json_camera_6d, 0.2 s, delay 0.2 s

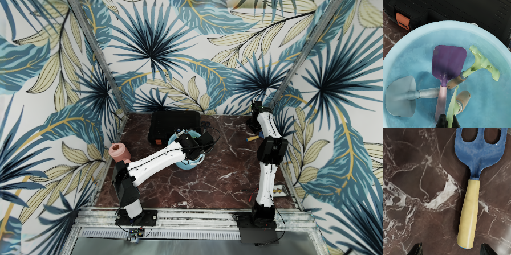R 429 16 1012, 23 43 87, 45 75 -49, 52. L -33 98 755, -22 -2 98, 87 -47 18, 4. Camera 886, 3 -62 -78
{"right": {"position": [0.429, 0.016, 1.012], "rotation": [0.863, -0.505, 0.022, 0.450, 0.746, -0.490], "gripper": 0.052}, "left": {"position": [-0.033, 0.098, 0.755], "rotation": [-0.451, -0.884, -0.124, 0.865, -0.467, 0.183], "gripper": 0.004}}

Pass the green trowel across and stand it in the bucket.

{"right": {"position": [0.441, 0.041, 1.028], "rotation": [0.895, -0.446, 0.005, 0.365, 0.726, -0.583], "gripper": 0.053}, "left": {"position": [-0.034, 0.098, 0.755], "rotation": [-0.450, -0.884, -0.124, 0.865, -0.466, 0.184], "gripper": 0.000}}
